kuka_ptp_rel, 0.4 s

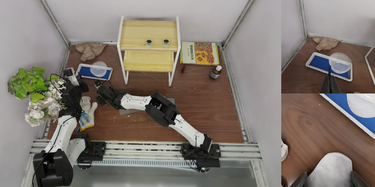R joints 64 145 109 -6 15 13, 325 255 16, 55 52 -65, 69 -72 0, 66. L joints 6 51 23 13 0 -5, 334 344 199, 96 11 -26, 13 -99 8, 2. Camera -146 -8 949, 46 3 -89, 2 -100 -2

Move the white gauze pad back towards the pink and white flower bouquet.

R: GRIP(87.7)
L: GRIP(0.0)
